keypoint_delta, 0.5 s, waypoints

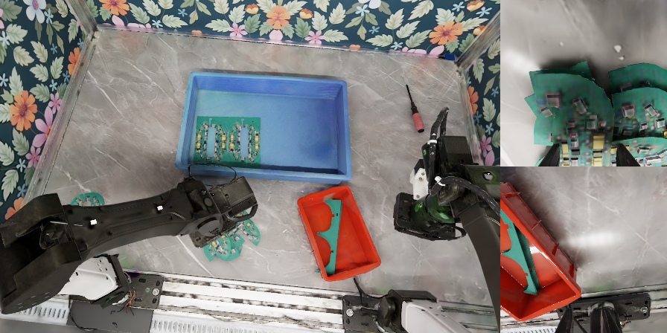R 325 671 149, 0 100 -1, 97 0 -26, 17. L -71 795 169, 3 100 6, 86 -5 51, 42. Camera 824, 2 92 38, 100 -2 0

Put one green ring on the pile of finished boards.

R500500500496500501504500498 L490488499486503487494496491
